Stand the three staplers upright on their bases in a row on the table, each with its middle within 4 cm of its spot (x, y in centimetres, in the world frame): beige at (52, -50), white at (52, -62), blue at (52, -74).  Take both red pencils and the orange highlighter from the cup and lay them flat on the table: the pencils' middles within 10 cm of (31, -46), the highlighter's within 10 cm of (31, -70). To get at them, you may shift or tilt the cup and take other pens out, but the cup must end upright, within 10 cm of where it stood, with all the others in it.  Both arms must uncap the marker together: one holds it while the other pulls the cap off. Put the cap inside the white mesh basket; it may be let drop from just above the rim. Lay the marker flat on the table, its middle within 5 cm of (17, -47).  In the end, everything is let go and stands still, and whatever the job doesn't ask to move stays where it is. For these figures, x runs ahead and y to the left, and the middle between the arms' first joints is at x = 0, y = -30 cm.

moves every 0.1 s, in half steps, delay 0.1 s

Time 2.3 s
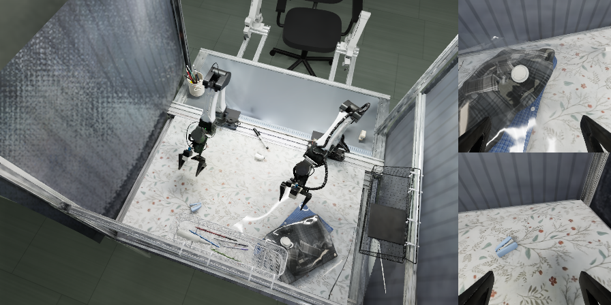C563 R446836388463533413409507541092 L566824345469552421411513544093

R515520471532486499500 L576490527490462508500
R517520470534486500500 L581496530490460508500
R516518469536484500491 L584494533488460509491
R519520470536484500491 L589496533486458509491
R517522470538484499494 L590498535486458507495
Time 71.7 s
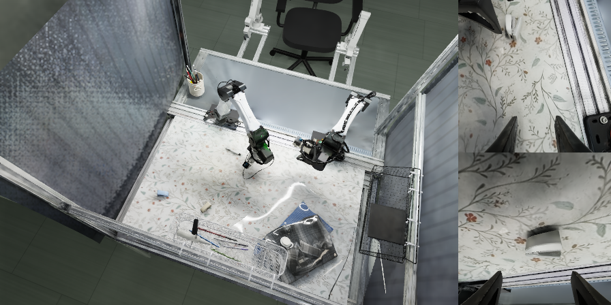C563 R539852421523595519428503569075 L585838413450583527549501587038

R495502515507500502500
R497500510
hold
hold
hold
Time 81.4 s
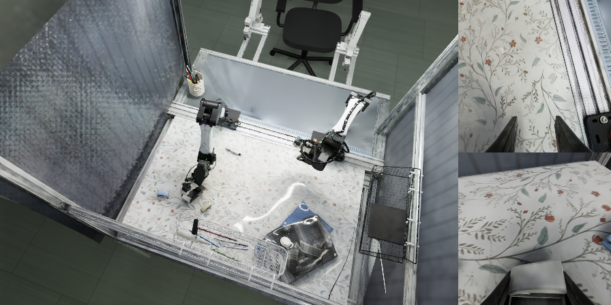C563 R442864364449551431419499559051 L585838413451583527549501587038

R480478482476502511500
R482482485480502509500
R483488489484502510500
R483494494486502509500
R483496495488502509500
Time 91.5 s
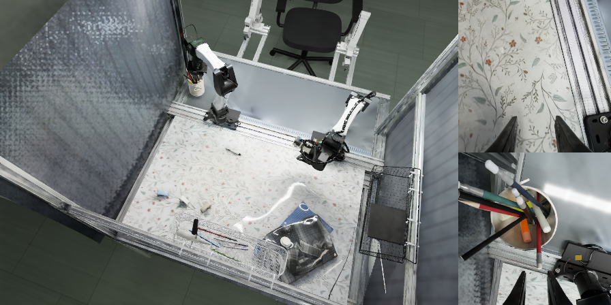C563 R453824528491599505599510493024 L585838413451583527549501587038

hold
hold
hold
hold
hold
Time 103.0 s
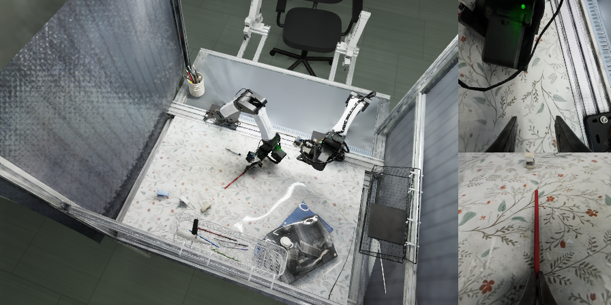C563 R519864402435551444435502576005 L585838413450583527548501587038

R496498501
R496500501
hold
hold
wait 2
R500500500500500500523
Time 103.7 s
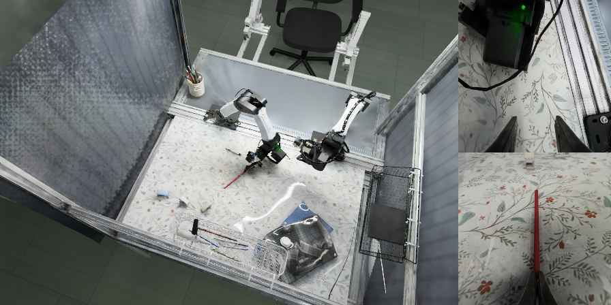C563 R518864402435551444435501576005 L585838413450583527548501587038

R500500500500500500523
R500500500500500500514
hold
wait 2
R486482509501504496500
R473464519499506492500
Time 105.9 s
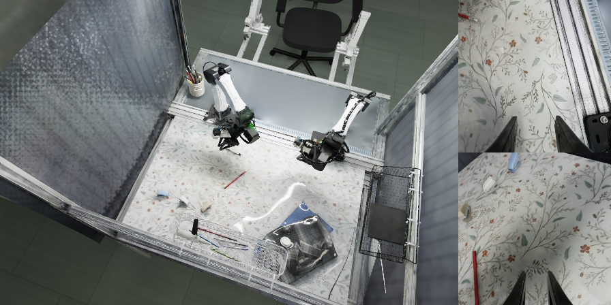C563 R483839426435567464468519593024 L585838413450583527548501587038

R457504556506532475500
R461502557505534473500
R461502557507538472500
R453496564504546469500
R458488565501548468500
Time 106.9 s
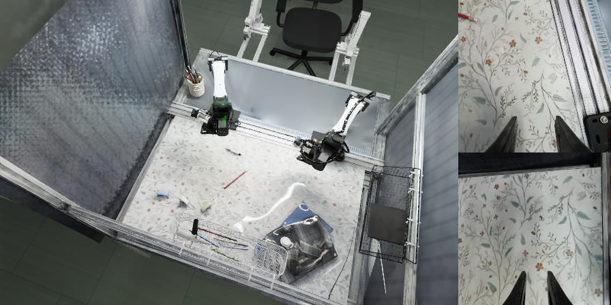C563 R461833447443582501528519594024 L585838413450583527548501587038

R502494529494522483500
R505494524493518486500
R504496522491518486500
R502494523490520489500
R502494518488518490500
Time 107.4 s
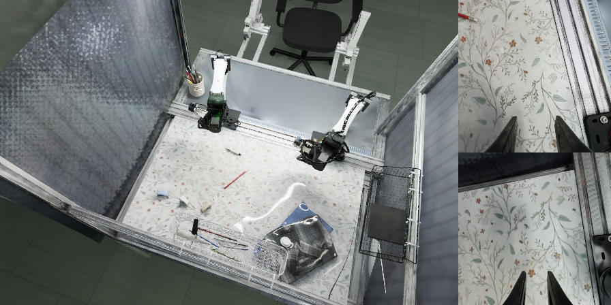C563 R458832453448585509541516590024 L585838413450583527548501587038

R506494515488516490500
R505494513488516490500
R505494513488514490500
R506494511490514491500
R507496506490510491500
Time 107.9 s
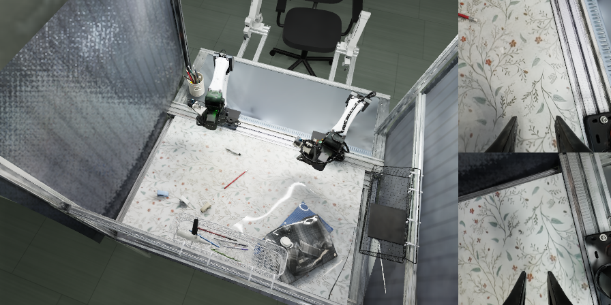C563 R457831458450586512550517585024 L585838413450583527548501587038

R508498499491506493500
R509500497489504493500
R509500497489504493500
R509500497489504493500
R509500495492502495500
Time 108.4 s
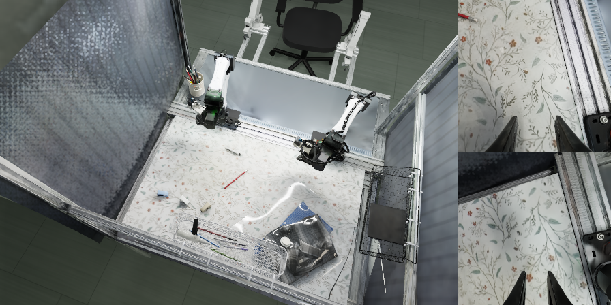C563 R457830459452587513552517584024 L585838413450583527548501587038

R505500496494502496500
R503500497
hold
hold
R492494524497516499500
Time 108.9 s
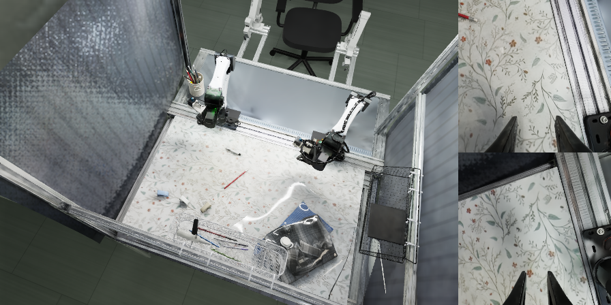C563 R458830459454588511553518583024 L585838413450583527548501587038

R484490549497534497500
R483488570496546495500
R490488576499546492500
R496492576501544491500
R499492573503540490500
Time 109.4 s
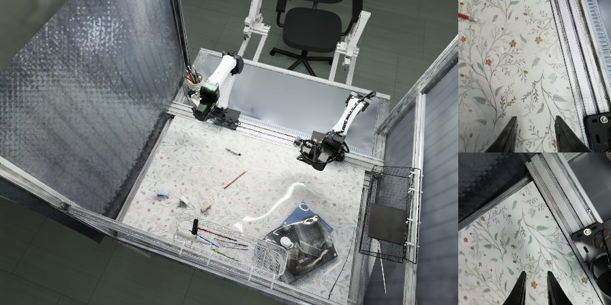C563 R454828469459590518575521562024 L585838413450583527548501587038

R500492570505540490500
R501490566504538488500
R499486562502538489500
R498482558500538489500
R495478557500536489500
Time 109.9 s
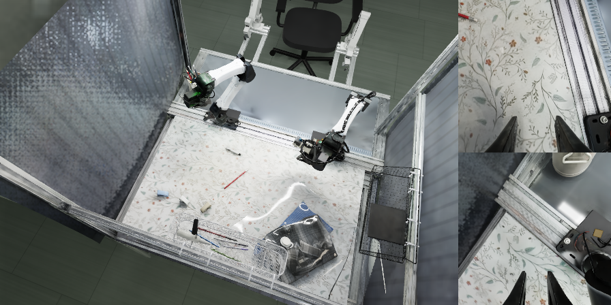C563 R453825484472591530593519530024 L585838413450583527548501587038

R493476558500536487500
R492476560500536487500
R491474563498536488500
R492472565497536491500
R492472567495536493500
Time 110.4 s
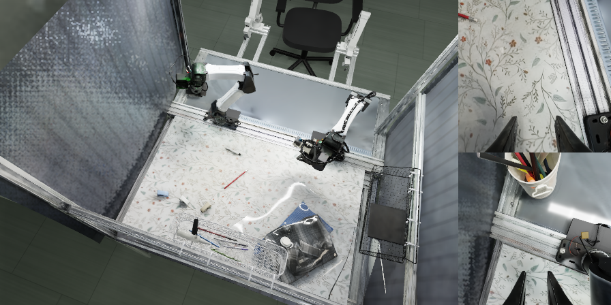C563 R452819498488593536599515494024 L585838413450583527548501587038

R496476570495536493500
R499480573493536494500
R502486574492536495500
R502492574492536496500
R502508570490536497500
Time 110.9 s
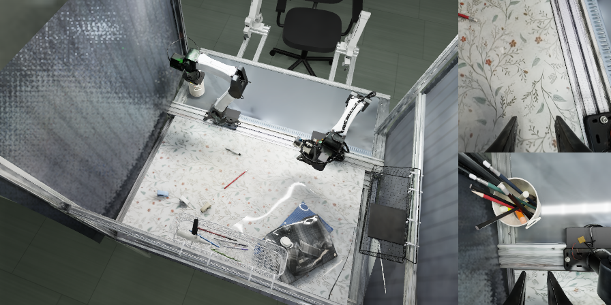C563 R453814514504594533591510461024 L585838413450583527548501587038

R501518568491538499500
R500536558489536500500
R496544546491532499500
R492544537492528501500
R491536522494518502500
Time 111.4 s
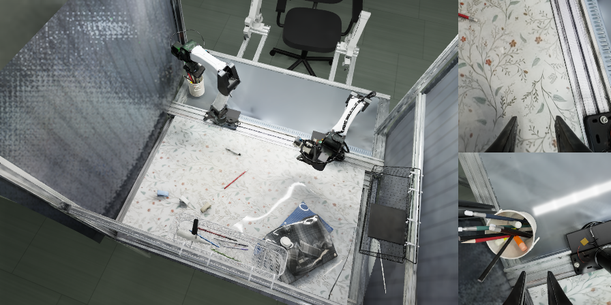C563 R455818526514596525577505437024 L585838413450583527548501587038

R495536515494516500500
R496536508496512499500
R498538507495512498500
R500538506494512496500
R498534507495510498500
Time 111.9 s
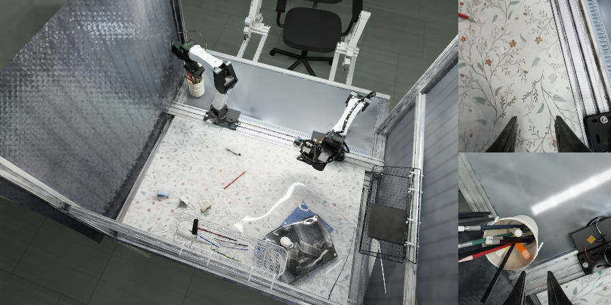C563 R455822529516597520571503429024 L585838413450583527548501587038

R500532506495510498500
R500532506495510498500
R499530504495508498500
R499526503495506498500
R500520500
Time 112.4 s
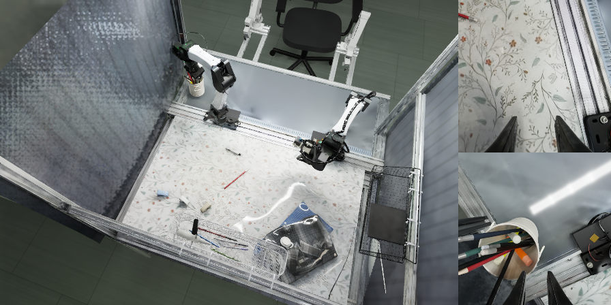C563 R455825530517597518566502425024 L585838413450583527548501587038

R500518500
R500518500
R500518500
R502514499
R500508500
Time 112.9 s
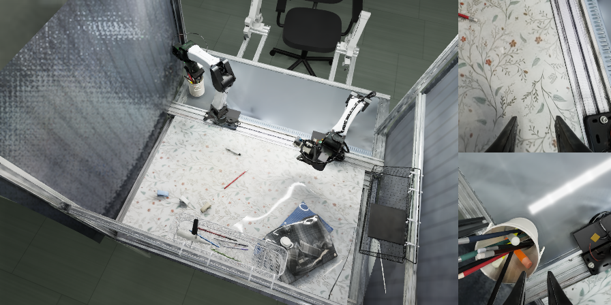C563 R455827530518597516565501424024 L585838413450583527548501587038

hold
hold
hold
hold
R502506499
R502514499
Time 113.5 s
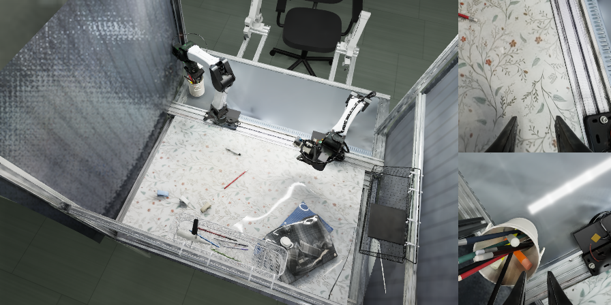C563 R455828530518597516565500424024 L585838413450583527548501587038

R504528501
R503536503
R502528506
R498522507
R496518508506498504500
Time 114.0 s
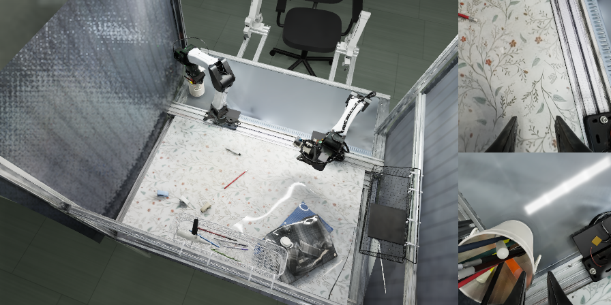C563 R456835530520597514564498423024 L585838413450583527548501587038

R498518507505496502500
R498514507505496502500
R496508508505496502500
R498508507
R500508506
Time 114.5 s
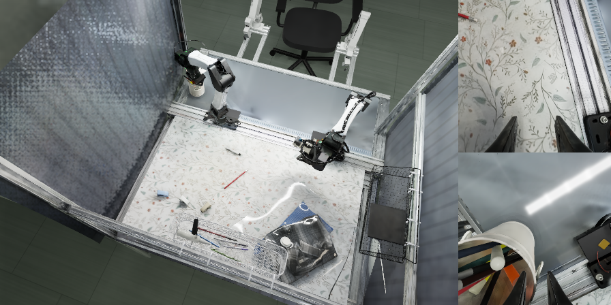C563 R456839530520597514564498424024 L585838413450583527548501587038

R502510506
R500504506
R500500506
R500496506
R501496504
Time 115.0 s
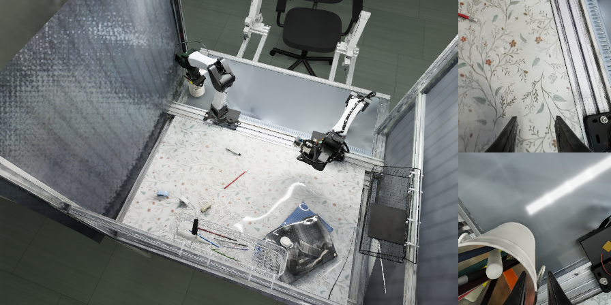C563 R456841530519597515565499424024 L585838413450583527548501587038

R501496504503498501494
R501494504503498501494
R501494504503498501488
R501494502502498499490
R501494502502498499492
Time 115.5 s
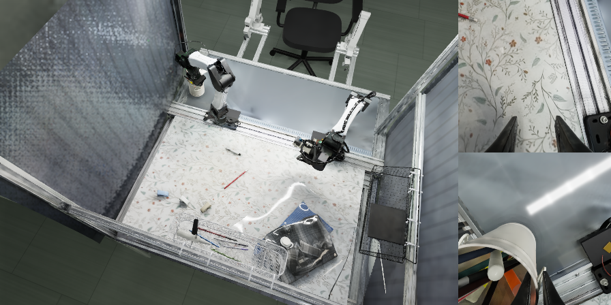C563 R456841531519597515565499424011 L585838413450583527548501587038

R500496500502500499494
R502496499502500499495
R502496499502500499495
hold
hold
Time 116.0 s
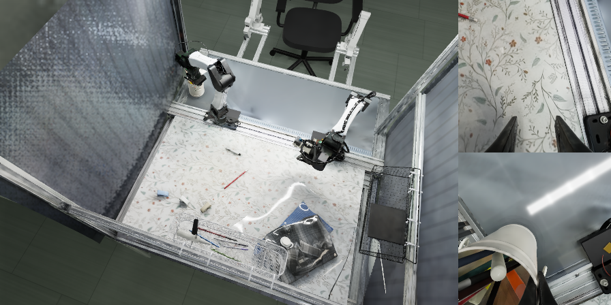C563 R456841531519597516565500424005 L585838413450583527548501587038

R501498502502500499504
hold
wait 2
R501496502
R501494502
R503492501500492500500
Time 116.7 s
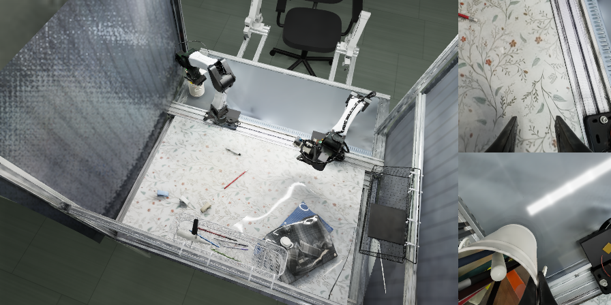C563 R457841531519597516565500424005 L585838413450583527548501587038

R503488501501486502500
R505488502501474502500
R509490501500464500500
R511496500499456498500
R511500502499448498500
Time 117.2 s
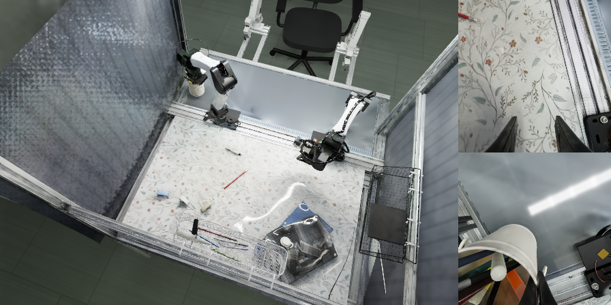C563 R458839530517597519574500433005 L585838413450583527548501587038

R507500506500444500500
R503500509501442502500
R498500511501442504500
R493502511499440504500
R487502511498440505500
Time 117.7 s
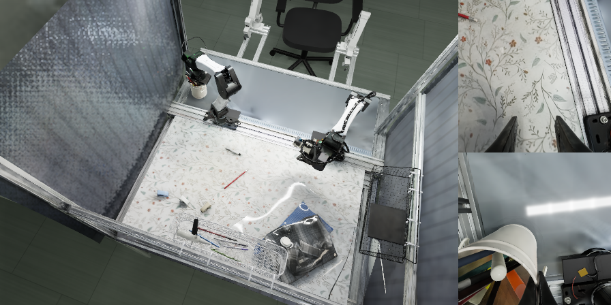C563 R462838529514596522590497456005 L585838413450583527548501587038

R483502513498438507500
R481502511499438509500
R481502511499438509500
R476500511500438511500
R474500512500438511500
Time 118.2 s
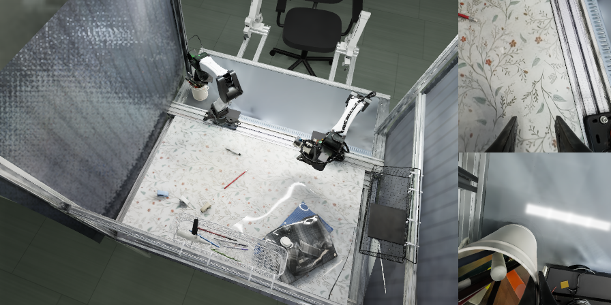C563 R464839530507597524599495491005 L585838413450583527548501587038

R473500512500436511500
R471500513500436511500
R468500512500436513500
R466500511500436513500
R465498509500436513500
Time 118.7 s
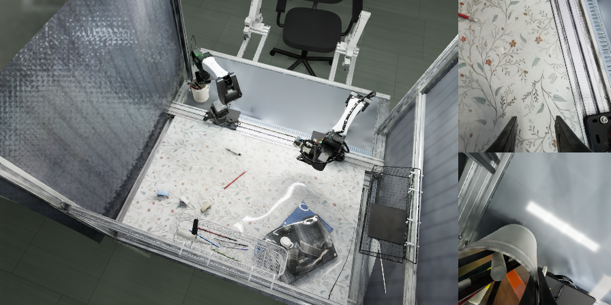C563 R464839531500597523597494525005 L585838413450583527548501587038

R463498509503436514500
R463500509501436515500
R460502508501436515500
R460506506501438515500
R459510504498440513500
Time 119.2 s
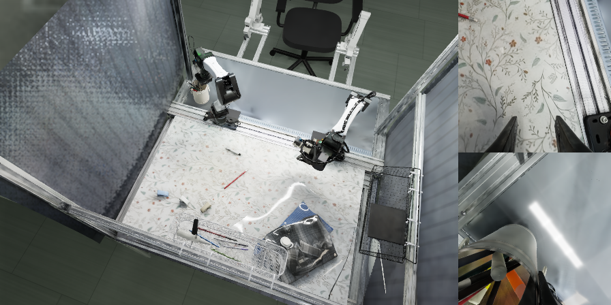C563 R463839531493598520582494557005 L585838413450583527548501587038

R461512504498446513500
R461512504497450514500
R465508504497464516500
R469508503497476514500
R472508500494484513500
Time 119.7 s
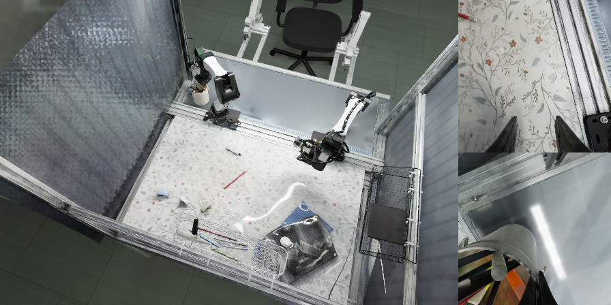C563 R461840531487597518565494576005 L585838413450583527548501587038

R474508499494490513500
R476508498494492513500
R476508498494494513500
R478506499494494513500
R485504499495496510500
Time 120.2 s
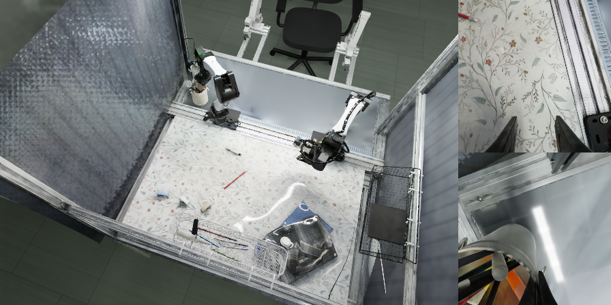C563 R459841531484597517561496579005 L585838413450583527548501587038

R489500498498498507500
R492500496
R493500498
R495500498
R495500498
R495500498499500503517
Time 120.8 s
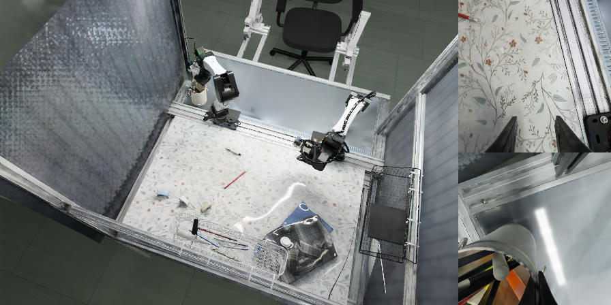C563 R458841531482597516561499580005 L585838413450583527548501587038

R495500498499500503517
R502500499499502498512
R508500504
R510500503502502493500
R510500503502502493500
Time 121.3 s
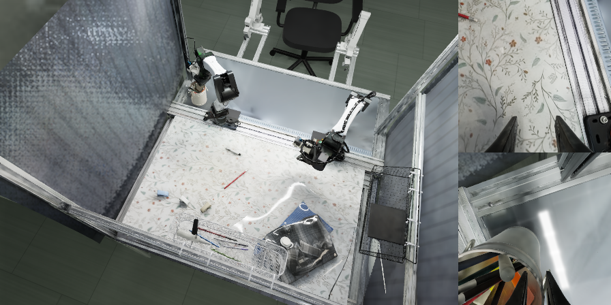C563 R456841531478597514560502580021 L585838413450583527548501587038

R511484502504500494500
R511468500506498493500
R506432487512492493500
R501400478519488495500
R492392456528480496500
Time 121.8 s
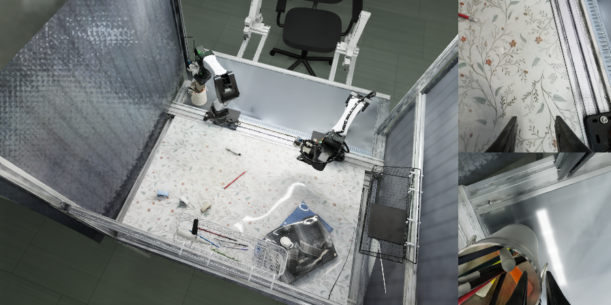C563 R457836530480597517559498581021 L585838413450583527548501587038

R490402438530480495500
R493432424531480493500
R499452428531486493500
R511462438533490496500
R519470446533494498500
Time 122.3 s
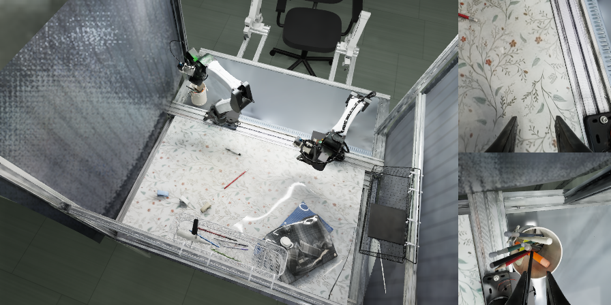C563 R451820517473591532541481589021 L585838413450583527548501587038

R528476454530496500500
R532482459525496499500
R536488470522498501500
R534494477520496501500
R534504488523498504500
